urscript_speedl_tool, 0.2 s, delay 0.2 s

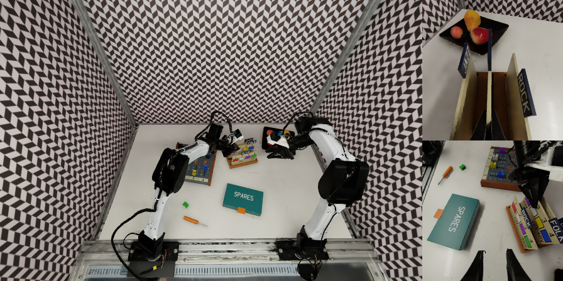R 263 667 472, -77 64 -1, -1 0 100, 24. L 139 769 581, 83 52 21, 25 0 -97, 4. Camera 879, 0 77 64, 100 0 0

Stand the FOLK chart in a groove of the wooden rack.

speedl(in_tool([0.000, 0.000, 0.000, 0.00, 0.00, 0.00]), a=5) # right
rq_move(189) # right
speedl(in_tool([-0.019, 0.001, 0.014, 0.00, 0.00, 0.00]), a=5) # left
rq_move(255) # left
